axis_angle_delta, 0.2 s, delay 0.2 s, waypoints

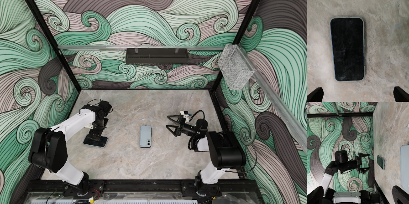R 308 -141 176, 42 91 -1, -3 0 -100, 92. L 283 276 103, 10 29 -95, 98 -18 5, 92. Camera -137 -51 883, 65 0 -76, 0 -100 0

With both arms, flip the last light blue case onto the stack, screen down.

right position: 0.0 0.0 0.0; rotation: 0.08 -0.64 -0.76 0.1; gripper: 9.3
left position: -1.6 0.2 -0.5; rotation: -0.31 0.89 0.33 3.2; gripper: 9.3
